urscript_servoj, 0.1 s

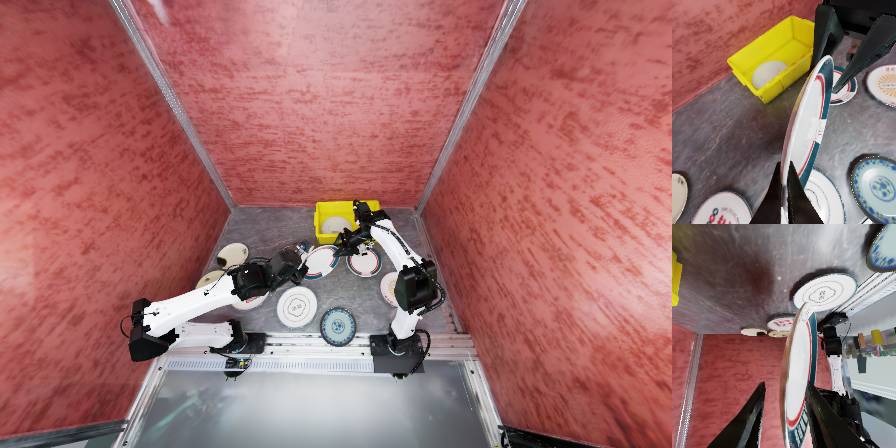R joints 19 101 93 -70 -49 107, 293 -64 234, -14 74 -65, -99 -16 3, 35. L joints -61 68 64 -40 -26 -9, 228 52 261, 69 -34 -64, -57 -80 -19, 6. Camera -129 -65 924, 63 0 -78, 1 -100 1
servoj([0.3399, 1.7613, 1.6236, -1.2302, -0.8561, 1.8704]) # right
rq_move(159) # right
servoj([-1.0572, 1.1955, 1.1218, -0.7043, -0.4464, -0.1617]) # left
rq_move(239) # left

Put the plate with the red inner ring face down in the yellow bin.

servoj([0.3521, 1.7423, 1.6176, -1.1930, -0.8317, 1.8981]) # right
rq_move(161) # right
rq_move(255) # left
